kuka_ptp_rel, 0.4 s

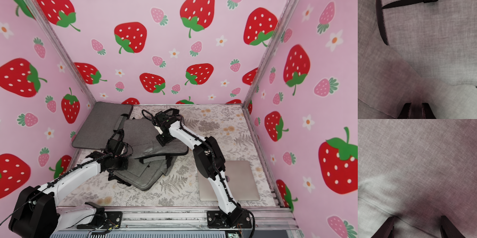R joints 39 127 110 -56 0 0, 394 7 77, 23 19 -95, 63 -78 0, 59. L joints -19 74 43 -41 -7 -20, 252 238 59, 32 1 -95, 3 -100 0, 12. Camera -92 -88 879, 63 1 -78, 0 -100 -2

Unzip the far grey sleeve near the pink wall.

R: PTP_REL {A1 0.11, A2 0.01, A3 0.05, A4 -0.03, A5 0.03, A6 0.12}
R: GRIP(59.6)
L: PTP_REL {A1 -0.04, A2 0.28, A3 0.17, A4 -0.24, A5 0.07, A6 -0.17}
L: GRIP(8.0)
